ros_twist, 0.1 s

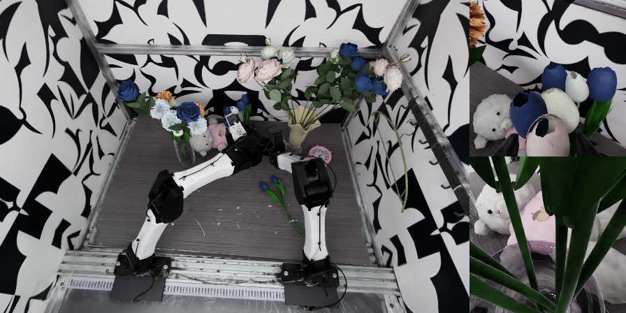R 524 -56 95, 52 74 -43, 82 -58 -1, 67. L 464 -7 279, 90 39 -19, 43 -87 25, 45. Camera -164 -40 997, 56 3 -83, 5 -100 0

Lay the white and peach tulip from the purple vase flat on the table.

right_twist: {linear: {x: 0.000, y: 0.000, z: 0.000}, angular: {x: 0.00, y: 0.00, z: 0.00}}
right_gripper: {position: 0.063}
left_twist: {linear: {x: 0.000, y: 0.002, z: -0.017}, angular: {x: 0.06, y: 0.04, z: -0.01}}
left_gripper: {position: 0.038}
